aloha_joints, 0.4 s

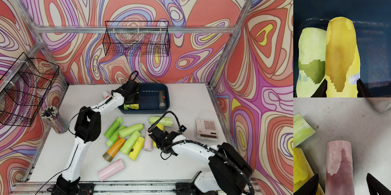R joints 45 80 40 -42 34 88, 232 -207 59, 47 -30 -83, -68 -72 -13, 78. L joints -31 139 121 -38 -10 -29, 531 24 65, 53 -13 -84, -1 -99 14, 38. Camera -119 -61 885, 63 0 -77, -1 -100 0
[-0.547, 2.434, 2.104, -0.672, -0.172, -0.512, 0.41, 0.786, 1.392, 0.706, -0.727, 0.591, 1.533, 0.84]

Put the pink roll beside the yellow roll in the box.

[-0.539, 2.440, 2.017, -0.577, -0.158, -0.496, 0.00, 0.777, 1.518, 0.636, -0.508, 0.559, 1.513, 0.80]
